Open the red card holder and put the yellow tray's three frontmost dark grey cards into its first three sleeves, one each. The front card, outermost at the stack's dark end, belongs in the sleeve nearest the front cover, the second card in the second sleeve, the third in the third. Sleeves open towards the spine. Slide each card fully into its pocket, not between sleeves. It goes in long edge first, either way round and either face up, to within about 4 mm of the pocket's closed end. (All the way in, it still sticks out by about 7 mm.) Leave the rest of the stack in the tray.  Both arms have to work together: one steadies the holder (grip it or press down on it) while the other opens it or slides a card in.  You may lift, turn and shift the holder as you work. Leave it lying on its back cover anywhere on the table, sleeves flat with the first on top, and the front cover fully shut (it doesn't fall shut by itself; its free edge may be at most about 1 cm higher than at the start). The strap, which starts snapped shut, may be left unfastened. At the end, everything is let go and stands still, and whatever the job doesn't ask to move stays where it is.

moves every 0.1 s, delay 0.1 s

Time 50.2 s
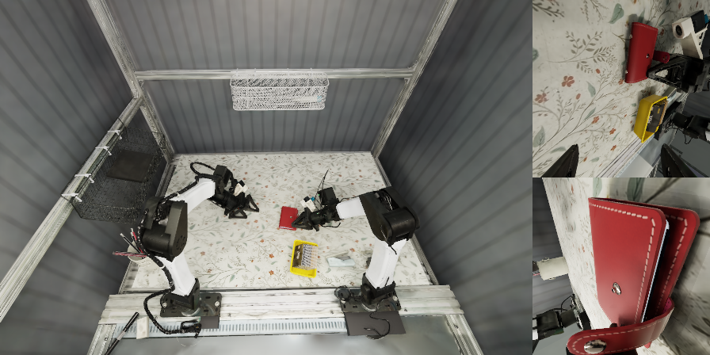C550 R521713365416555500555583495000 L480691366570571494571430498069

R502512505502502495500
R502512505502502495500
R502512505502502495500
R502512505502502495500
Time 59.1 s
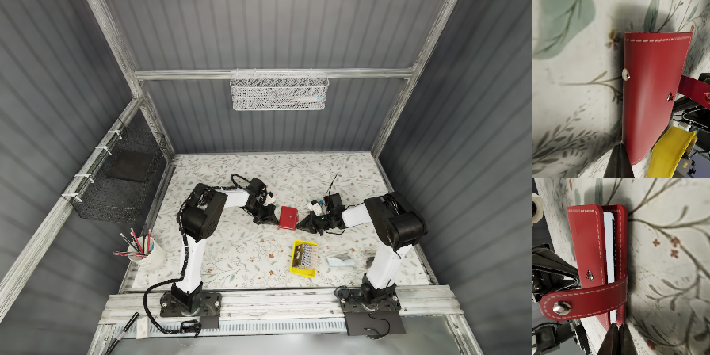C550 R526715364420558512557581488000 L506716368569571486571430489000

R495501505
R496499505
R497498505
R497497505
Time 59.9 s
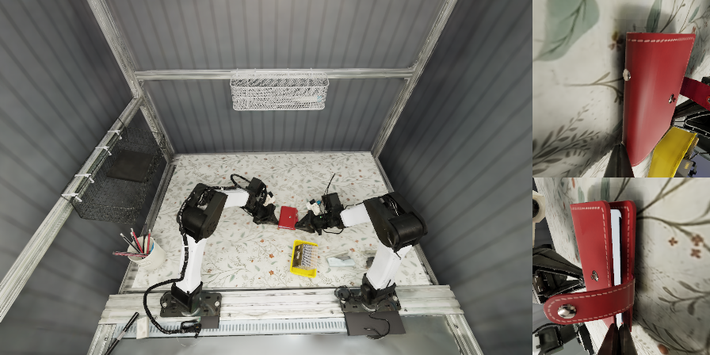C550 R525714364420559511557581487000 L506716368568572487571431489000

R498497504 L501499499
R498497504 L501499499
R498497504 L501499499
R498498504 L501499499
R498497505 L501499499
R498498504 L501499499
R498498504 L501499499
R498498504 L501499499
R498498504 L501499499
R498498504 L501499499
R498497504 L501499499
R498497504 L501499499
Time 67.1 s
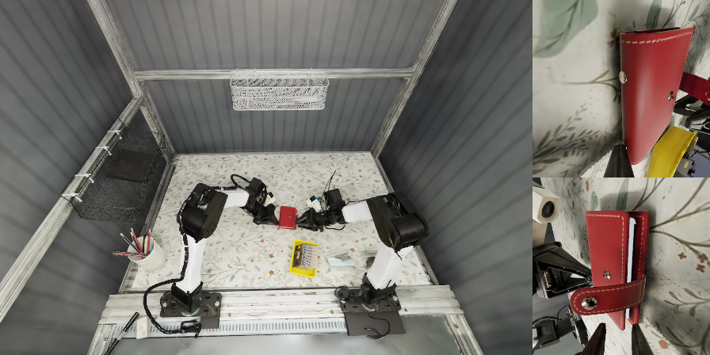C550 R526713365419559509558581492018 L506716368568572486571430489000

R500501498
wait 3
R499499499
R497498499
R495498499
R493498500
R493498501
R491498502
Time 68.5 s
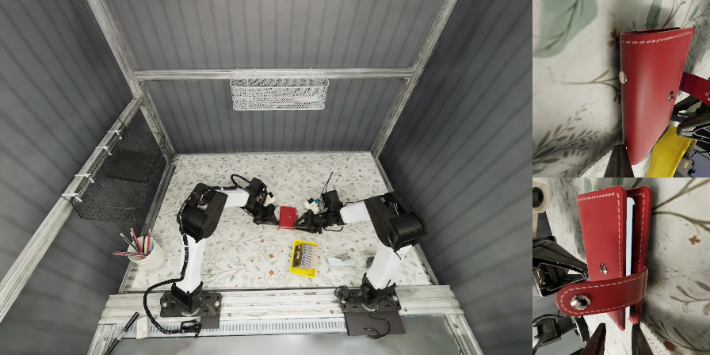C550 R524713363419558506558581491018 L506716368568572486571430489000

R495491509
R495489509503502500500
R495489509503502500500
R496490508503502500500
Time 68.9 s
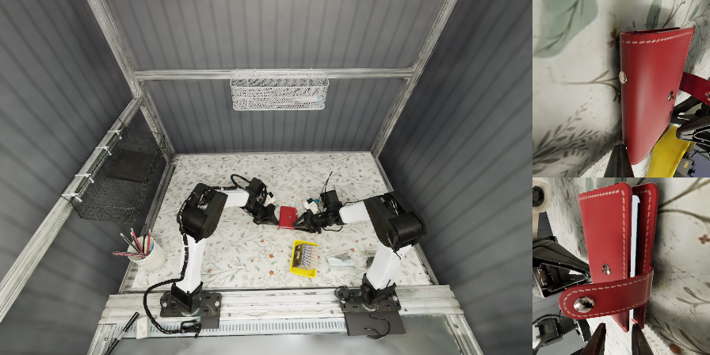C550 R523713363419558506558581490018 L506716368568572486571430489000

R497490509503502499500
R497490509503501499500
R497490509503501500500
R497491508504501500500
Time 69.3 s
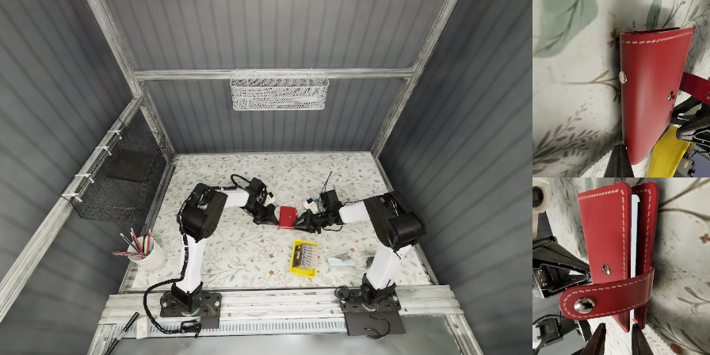C550 R523712363419558506558581490018 L506716368568572486571430489000

R497491507504501500500
R497491507504501500500
R497491507504501500500
R497492507504501500500
R497491507504501500500
R497492507504501500500
R497491508504501500500
R497491508504501500500
R498491508504501500500
R498491508504501500500
R498491508504501500500
R498491508504501500500
R498491508504501500500
R498492507503501500500
R498495504
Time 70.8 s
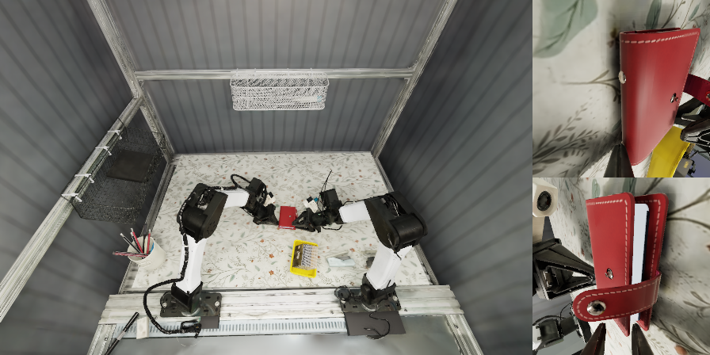C550 R523711365419558508558581492018 L506716368568572486571430489000

R499499501
hold
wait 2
R498495500
R497490501
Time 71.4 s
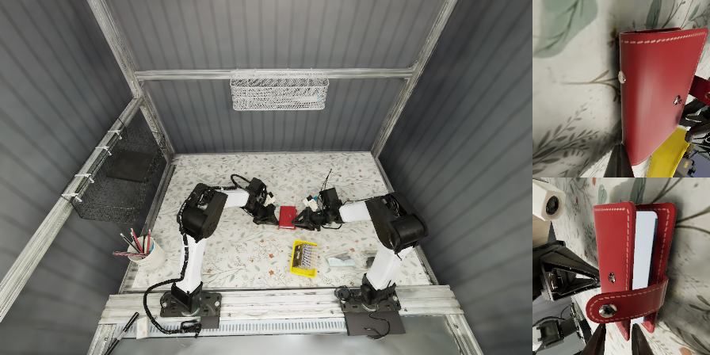C550 R522710365419558508558581492018 L506716368568572486571430489000

R496487501
R495487501
R496491500
R496494499
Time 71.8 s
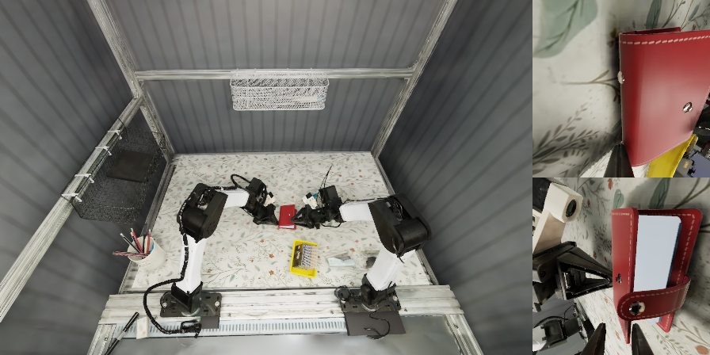C550 R521706366419558509557582494018 L506716368568572486571430489000

R504497498
R511499497
R516501497
R518503496
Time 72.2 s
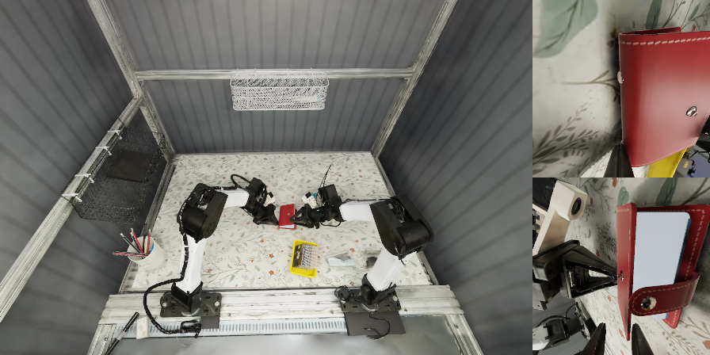C550 R522705366419558509558581492018 L506716368568572486571430489000

R515508495499499500495
R510512492499498501495
R507515491498497501492
R505517491498497501494
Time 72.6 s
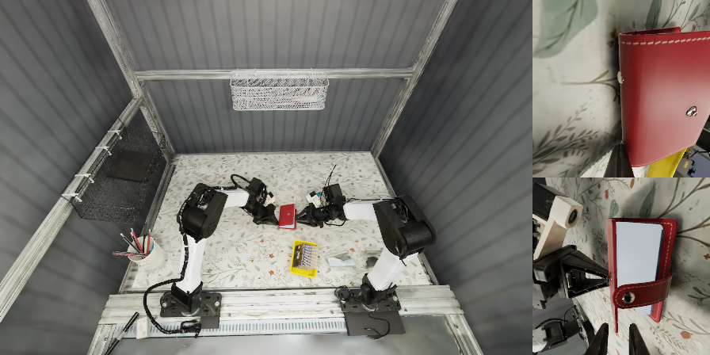C550 R525706366420559511559581492011 L506716368568572486571430489000

R504517493498498501500
R504519493497498501495
R504519493497498501495
R504519494498498501500
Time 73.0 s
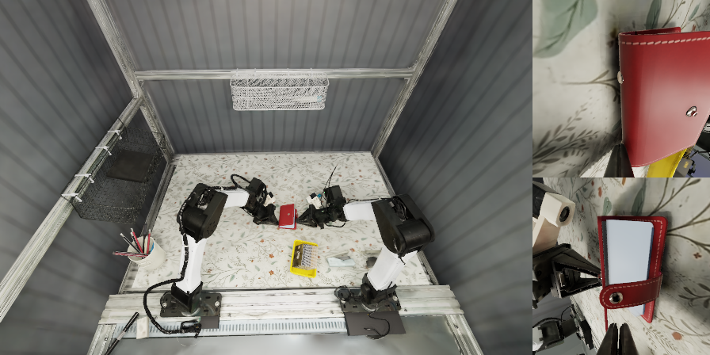C550 R526708367420559510559581493000 L506716368568572486571430489000

R504517493498498501500
R503514493498498502500
R503511493497498502500
R502510493497498502500
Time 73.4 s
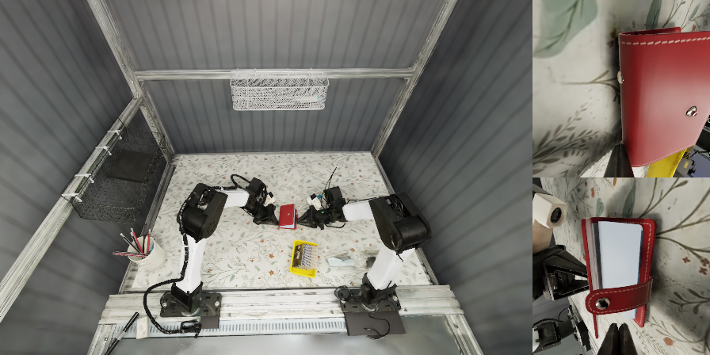C550 R526710367420559511559581493000 L506716368568572486571430489000

R502510492497498501500
R502510492497498501500
R502510492497498501500
R502510492497498501500
R502510492497498501500
R502510492497498501500
R502509493497499501500
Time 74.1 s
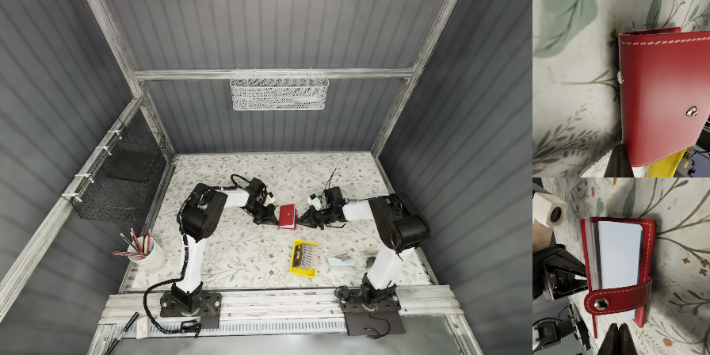C550 R527711366420559509558581493000 L506716368568572486571430489000

R502506495
R501502498
hold
hold
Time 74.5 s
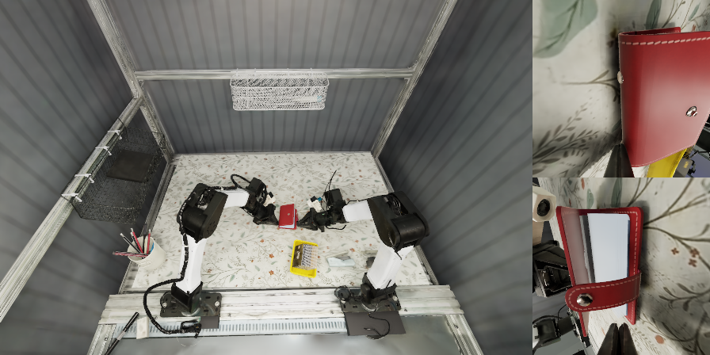C550 R527712365419558508558581492000 L506716368568572486571430489000

hold
hold
R495501500 L487494499500497500500
R491501501 L473487499500494500500
R490501501 L471486497499494500500
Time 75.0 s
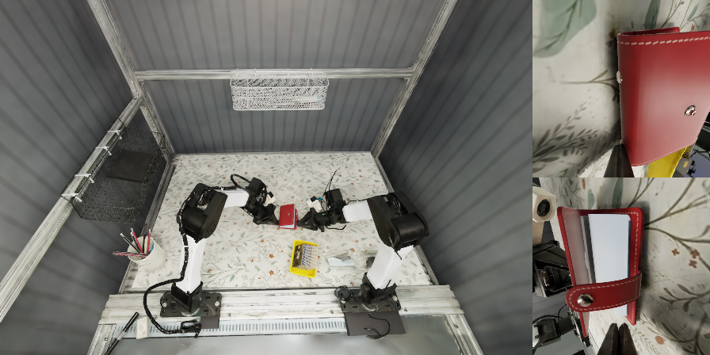C550 R527712365419558508558581493000 L505715367569571487571430490000

R488500502 L466482499499495500521
R487500503 L466482497498498501521
R488500505 L468486491496500501513
R488500506 L466482489495501501525
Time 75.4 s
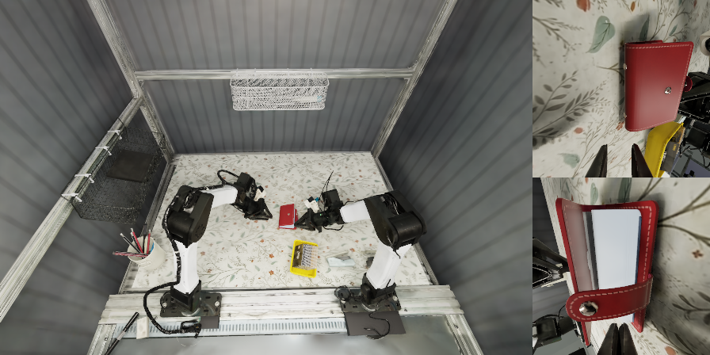C550 R523713364418557506557582493000 L495706371570571494571430491020

R489500508500503498500 L466479488494502500525
R489499509501503498500 L469477489494502500513
R491501510501503498500 L469472492496502499525
R493503511501503499500 L469471491496503499525
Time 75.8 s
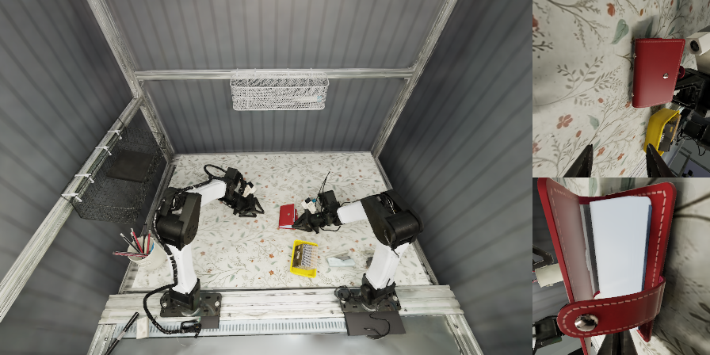C550 R521714364418557506557582492000 L483698372569572494572431492063

R495503511502503499500 L471473490495503499512
R496506510501503498500 L481483488494503499500
R497510508500502498500 L491492486494503499500
R496506506500502497515 L498499485494502499500
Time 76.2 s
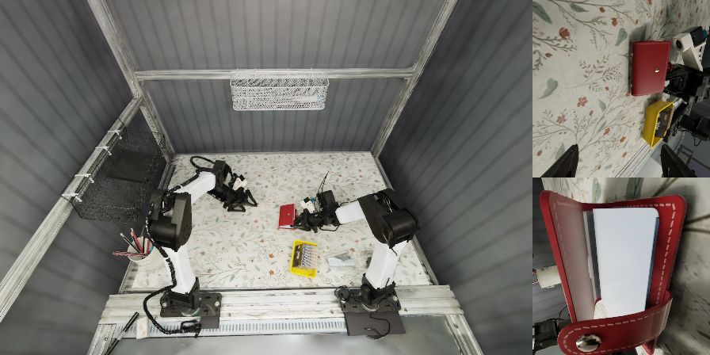C550 R520714365417555507555583494000 L477692372569572494572431491070

R495503505499503496515 L500500488494501498500
R495501504498504495526 L501499490495501498500
R496502504497505493516 L501499491496501498500
R496502503497505489524 L501499492496500498500
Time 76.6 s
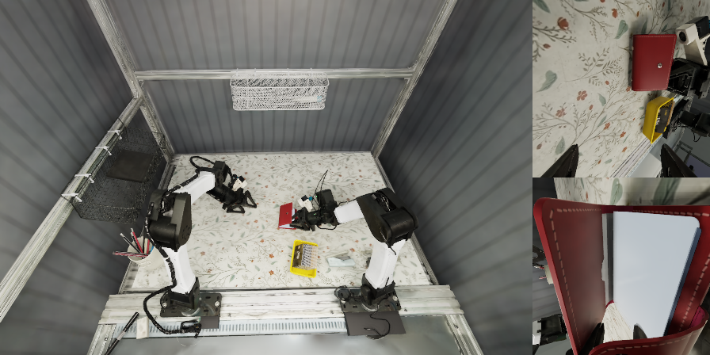C550 R516711366414551506551586497029 L477692371569572492572431491070

R497503503496506485516 L501499492496500498500
R498506503495506478518 L501499492496500498500
R499509502494506472511 L501499492496500498500
R499510502494506467516 L501500492496500498500
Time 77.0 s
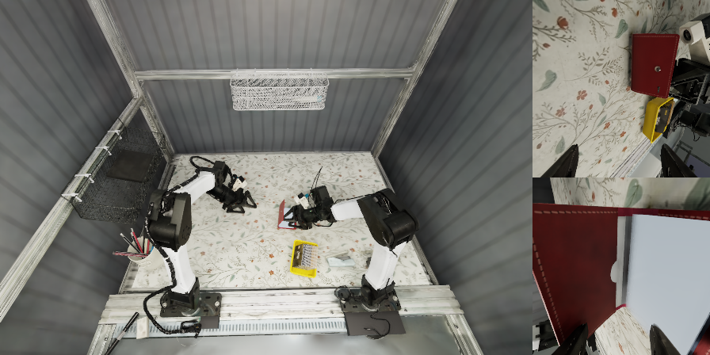C550 R512708367422562505562578496057 L477692371569572492572431491070

R502512501495506465511 L501500492496500498500
R504513500495506463516 L500500493496500499500
R507515499494506463510 L500501493496500499500
R506516499494506464515 L500501493496500499500
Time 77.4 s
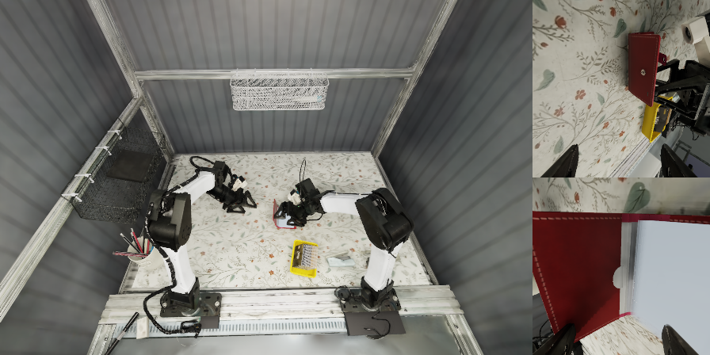C550 R508708368439579504579561495074 L477692371569572492571431491070

R508518497494506464510 L500501493497500499500
R509518497495506464515 L500501494497500499500
R511519496495506464510 L500501494497500499500
R515517496496506471505 L500501494496500499500
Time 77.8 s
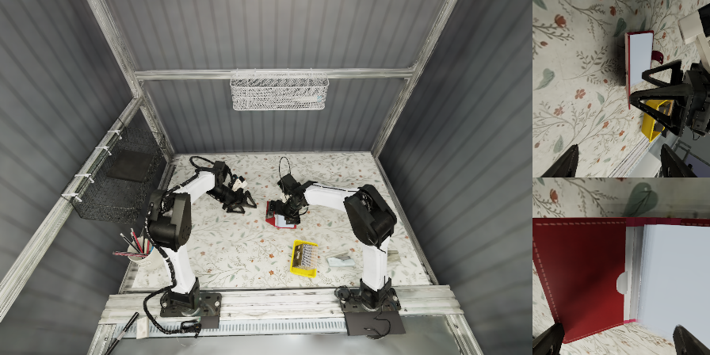C550 R503710369465594502593535494093 L477692371569572492571430491070

R518519495496506471500 L500501494497500499500
R519519494496505470500 L500501494497500499500
R519518494496505473500 L500501494497500499500
R520518494496504472500 L500501494497500499500
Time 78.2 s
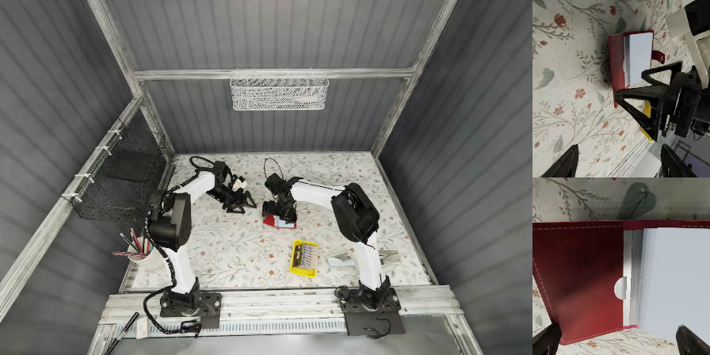C550 R502712370481598500598519493093 L477692371569572492571431491070

R521518494496504471500 L500501494497500499500
R521517494496504473500 L500501494497500499500
R522516493497504475500 L500501494497500499500
R523515493498503478500 L500501494497500499500
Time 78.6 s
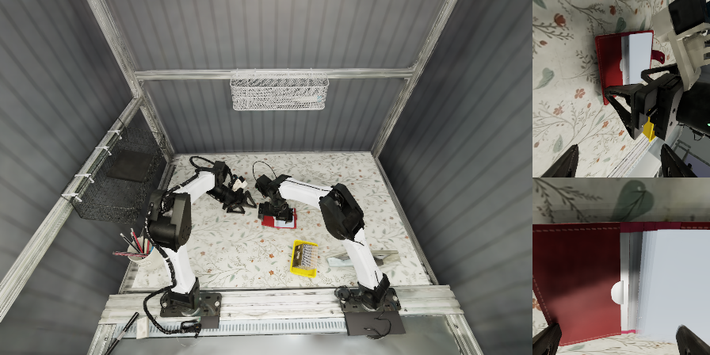C550 R502714370496600498600503492093 L477692371569572492571430491070

R522513494498503481500 L500502495
R522512494498503484500 L500502496
R521511493498503486500 L499502497
R520511493498503487500 L499502497
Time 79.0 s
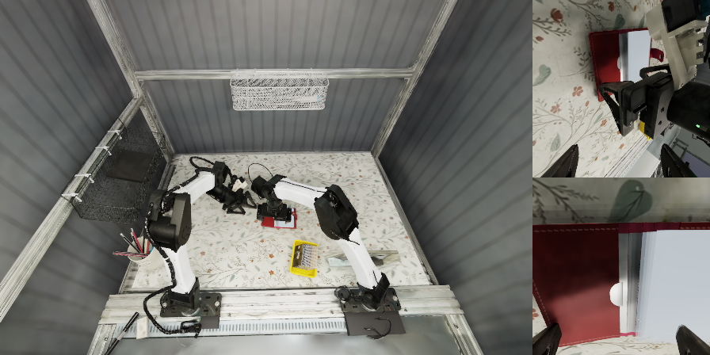C550 R502715370502600499600498492093 L477692370570571491571430492070

R520511492498503488500 L499502497
R521511493498503488500 L499502498
R520511492498503488500 L499502498
R520511492498503488500 L499502498
R520511492497503488500 L499502499
R520511493498503488500 L499502499
R520511492498502488500
R520511492497502488500
R520504495497502488495
R520498496498501488495
R519492498498500489490
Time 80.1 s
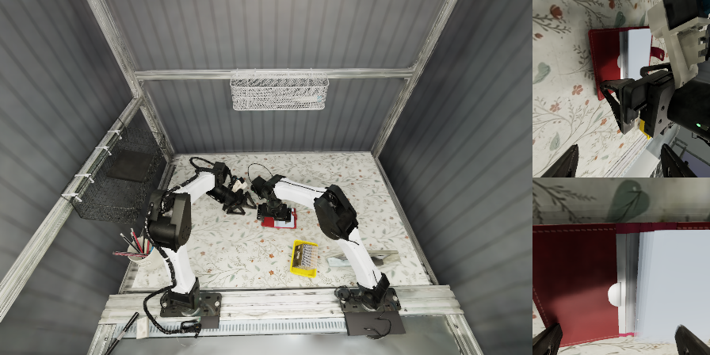C550 R503715370505600498600495492087 L477692370570571490571430493070

R518486500498499490490
R520485505499499491490
R523486509500499493490
R528491509500500493490
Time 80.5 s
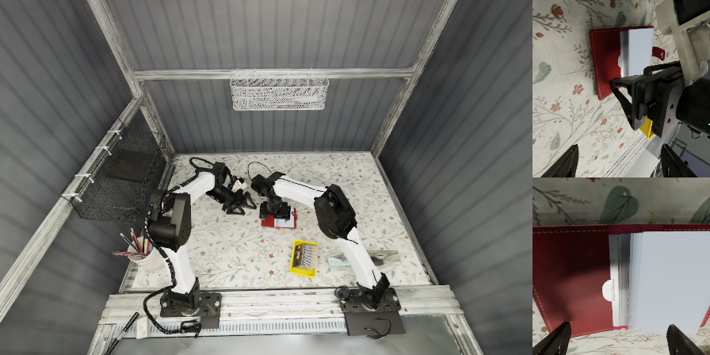C550 R505713371506600497600494493074 L477692370570571490571430493070

R529492510501500493490
R529491509501500494490
R529490508501499494490
R532487504502499496490
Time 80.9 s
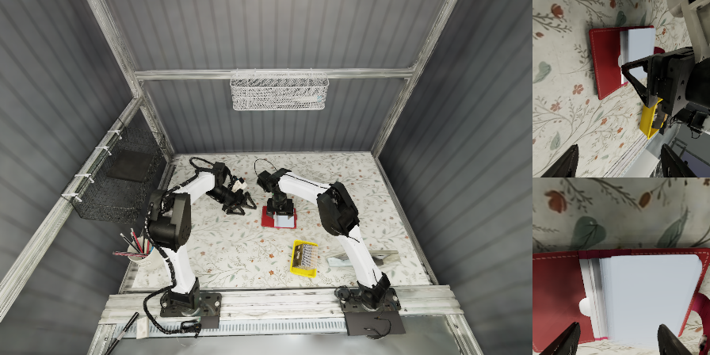C550 R512714375508600494599492492057 L477692369570571490571430493070

R534484502503499497490
R537481499504499498490
R536480501505499499490
R533481501505499500490
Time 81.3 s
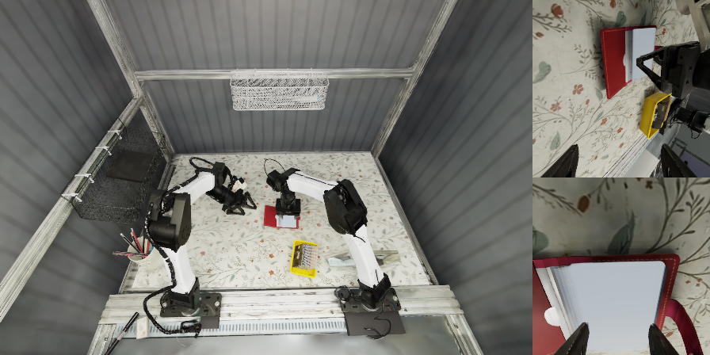C550 R521714374508599493599492492043 L477692369570571490571430493070

R531482502505499500490
R527485501504499502490
R525487500504499503490
R522489500504499504490
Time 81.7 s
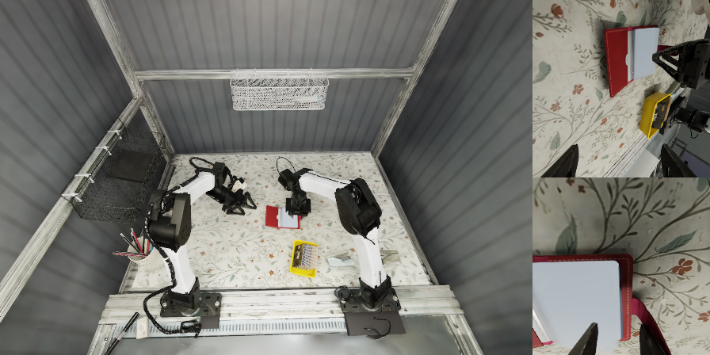C550 R530713374504600494600495492028 L477692369570571490571430493070

R520490500504499504490
R509481502504499503490
R499472502504499501490
R494469502504499500504
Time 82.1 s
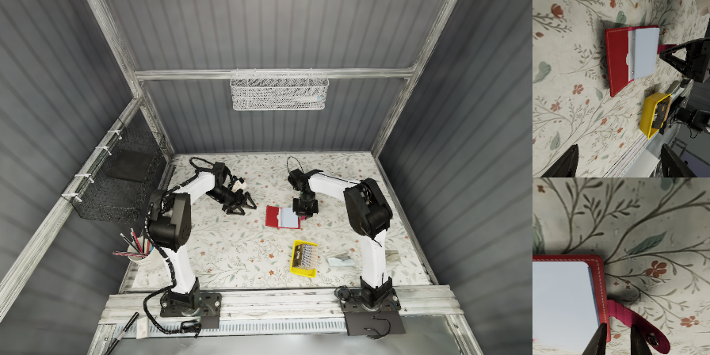C550 R534713374500600495600500491013 L477692369570571490571430493070

R494468502503500499507
R497472500506494501507
R499476498509489503500
R501479497512484505500
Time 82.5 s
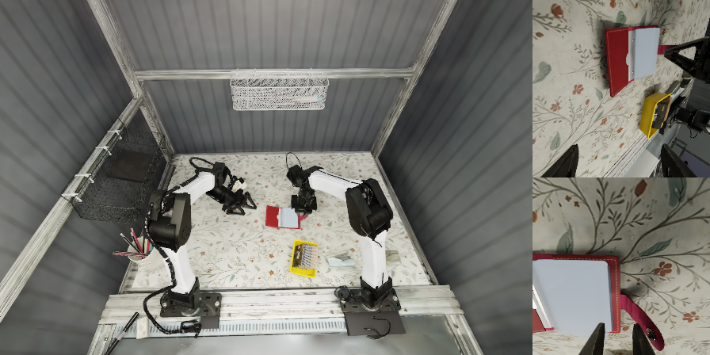C550 R531708375495600499600505498021 L477692369570571490571430493070

R499481499513481507500
R497483503515479508506
R496484506516478509506
R496485506517478509505
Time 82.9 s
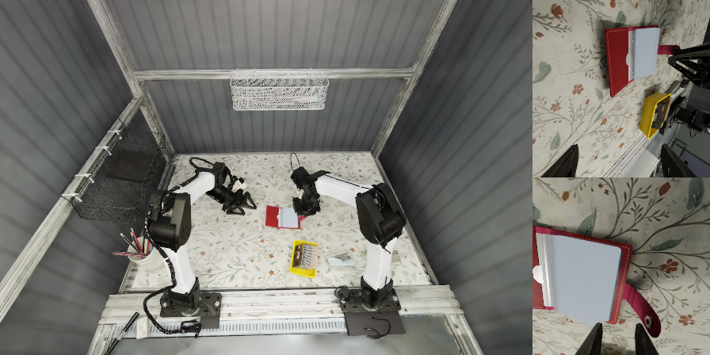C550 R531707372488599506598511517027 L477692369570571490571430493070

R497485508517478510500
R496485509517478510500
R495486509517478511500
R494486508518478511506
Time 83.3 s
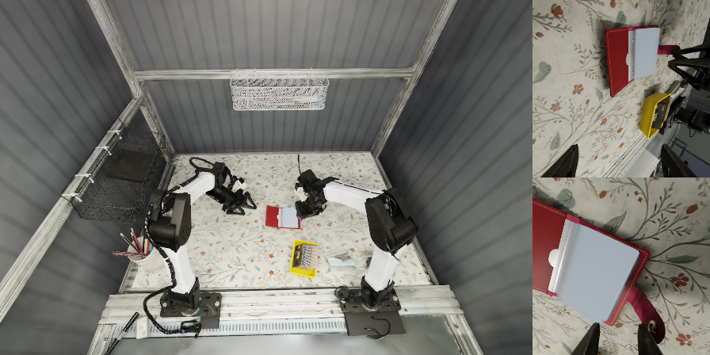C550 R531707373475596513590518538029 L477692369570571490571430493070

R494486508518478511506
R494485509517479511506 L511499490502500505500
R493485509517480510500 L522498481503500511500
R493485508515483509500 L527496477505500514500
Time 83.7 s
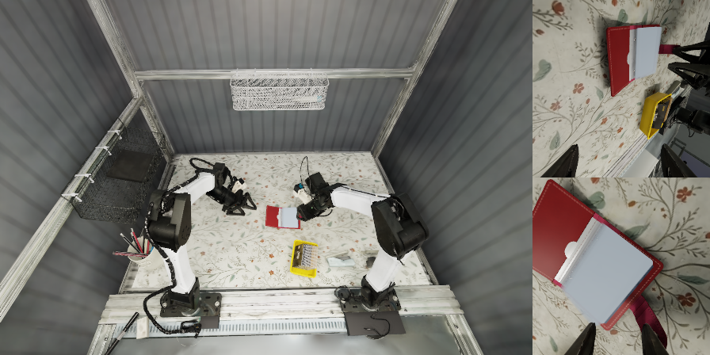C550 R530707373462591517578522558037 L479694366568572488572431495070

R494486506515483509500 L532491479510500517505
R494485506514484509500 L528493483512497519505
R495485506513485508500 L522497488511495518500
R495485506513485508505 L522500488510494519500
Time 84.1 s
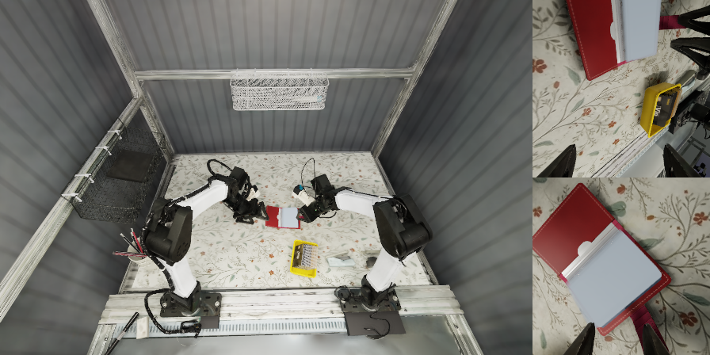C550 R530707373452586518567522571037 L491692355555582488581443486074

R494486505514485509505 L523502488511494519500
R496487503513485508500 L522501489511494518500
R495487502512485508500 L525500488513494517500
R495486503513485509500 L526499491514493517500
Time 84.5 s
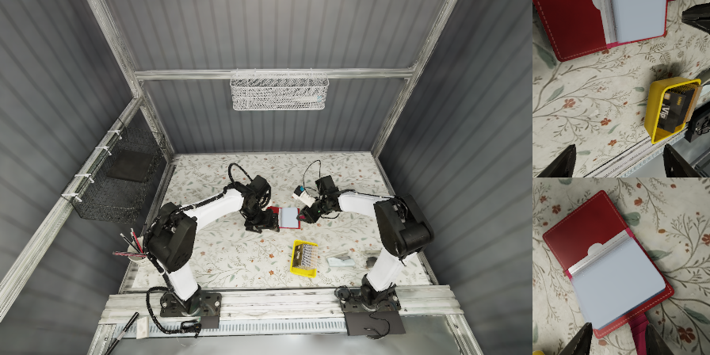C550 R529707374442579518552520583041 L500695345537592491591462482074

R495488503512485509500 L528498492514493516500
R496491501511485508505 L530500491514494517500
R495492501511484508505 L527506491513493518500
R495495499510485507500 L523508490512493518500
